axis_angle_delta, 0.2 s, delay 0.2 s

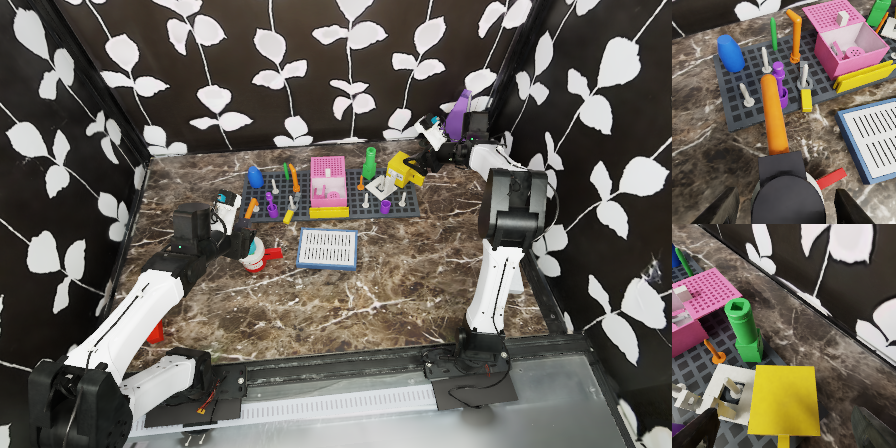R 546 -280 142, 59 63 -51, 73 -68 0, 84. L 312 201 165, 71 -32 -63, -40 -91 2, 58. Camera -160 3 880, 55 -4 -84, -9 -100 -1

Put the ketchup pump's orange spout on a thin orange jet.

right position: 0.0 0.0 0.0; gripper: 8.4
left position: 0.0 0.0 0.0; gripper: 1.8
